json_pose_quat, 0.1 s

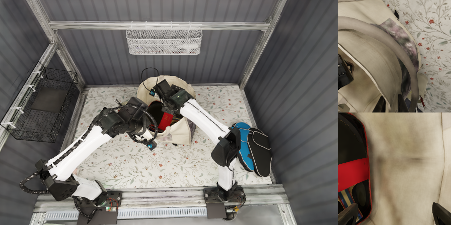R 418 -66 264, 72 -12 -68, 60 -37 71, 94. L 243 69 283, 43 -31 -85, -43 75 -50, 13. Camera -161 -16 970, 57 -3 -82, -3 -100 1
{"right": {"position": [0.418, -0.066, 0.264], "rotation": [0.268, 0.774, 0.492, 0.295], "gripper": 0.094}, "left": {"position": [0.243, 0.069, 0.283], "rotation": [0.166, -0.274, 0.921, -0.219], "gripper": 0.013}}

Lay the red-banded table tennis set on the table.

{"right": {"position": [0.412, -0.035, 0.236], "rotation": [0.216, 0.772, 0.525, 0.287], "gripper": 0.093}, "left": {"position": [0.247, 0.064, 0.284], "rotation": [0.167, -0.281, 0.917, -0.228], "gripper": 0.000}}
